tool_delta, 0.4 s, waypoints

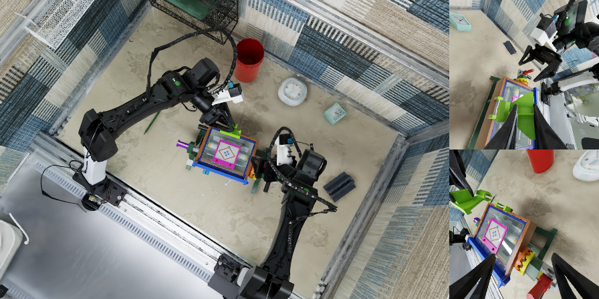R 133 1005 157, -44 72 54, 89 44 14, 87. L 20 958 252, 71 39 -58, -19 -69 -70, 23. Camera 1189, 0 98 18, 100 0 0

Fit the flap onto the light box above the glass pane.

R500500501500499501501 L490491514494500502477
